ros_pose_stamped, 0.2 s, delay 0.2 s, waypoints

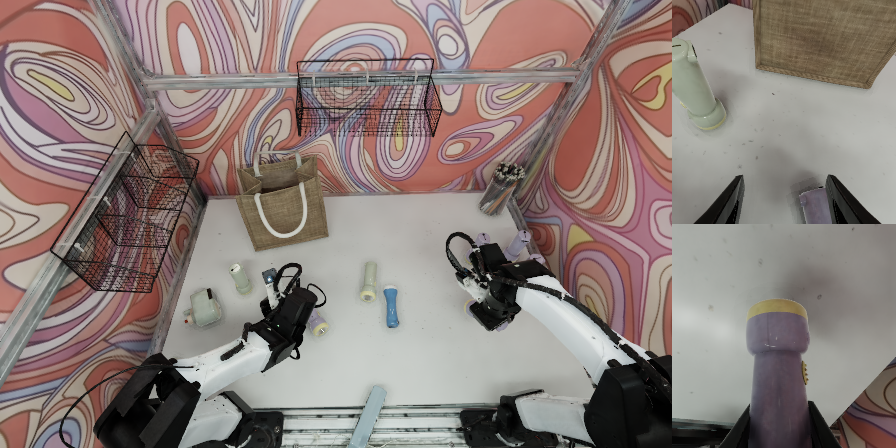R 221 -304 107, 9 -22 -97, 47 -85 23, 36. L 302 223 100, 82 24 -51, 35 -93 12, 61. Camera -94 65 882, 63 1 -78, -1 -100 -2
right_pose: {position: {x: 0.2214, y: -0.3038, z: 0.1066}, orientation: {x: 0.961, y: 0.249, z: 0.014, w: 0.118}}
right_gripper: {position: 0.0361}
left_pose: {position: {x: 0.3020, y: 0.2226, z: 0.0997}, orientation: {x: -0.849, y: -0.183, z: -0.493, w: 0.036}}
left_gripper: {position: 0.0613}

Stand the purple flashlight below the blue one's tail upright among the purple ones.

right_pose: {position: {x: 0.2358, y: -0.3549, z: 0.1200}, orientation: {x: 0.922, y: 0.346, z: -0.103, w: 0.137}}
right_gripper: {position: 0.0000}
left_pose: {position: {x: 0.2761, y: 0.1963, z: 0.0986}, orientation: {x: -0.888, y: -0.204, z: -0.411, w: 0.034}}
left_gripper: {position: 0.0641}
